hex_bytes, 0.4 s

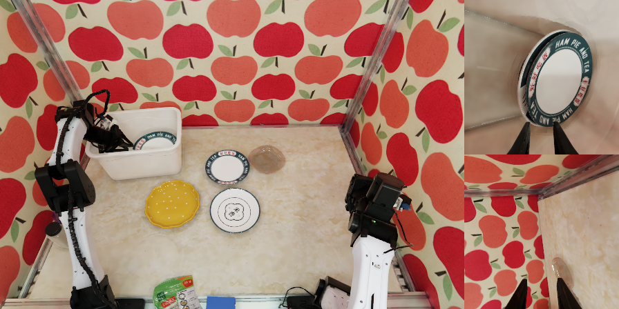R 354 638 431, 21 46 86, -11 89 -45, 32. L -401 734 663, 50 81 31, 78 -58 23, 26. Camera 858, -1 76 64, 100 1 0

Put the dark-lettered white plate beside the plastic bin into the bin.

800800800800800800A6880B808802800800800B7C
